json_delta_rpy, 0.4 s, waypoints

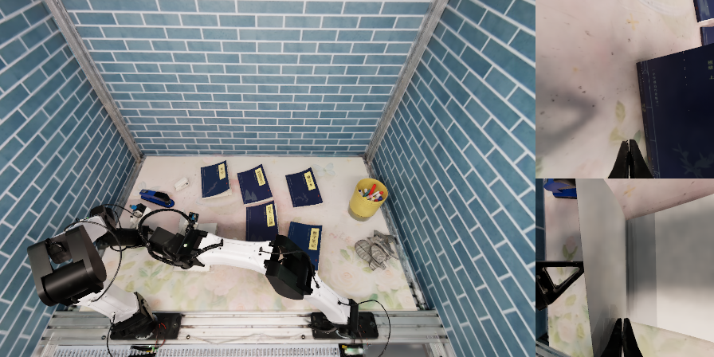R 212 220 114, 46 38 -80, -4 -90 -44, 3. L 274 331 59, 35 -58 -74, -14 -81 57, 0. Camera -134 -58 887, 64 -1 -77, -1 -100 1

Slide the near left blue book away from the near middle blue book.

{"right": {"position": {"x": -13.1, "y": 8.9, "z": 1.1}, "rotation": {"roll": 1.1, "pitch": 1.7, "yaw": 2.2}, "grip": 0.00}, "left": {"position": {"x": 7.8, "y": -28.1, "z": -32.0}, "rotation": {"roll": -3.0, "pitch": 1.1, "yaw": 0.7}}}
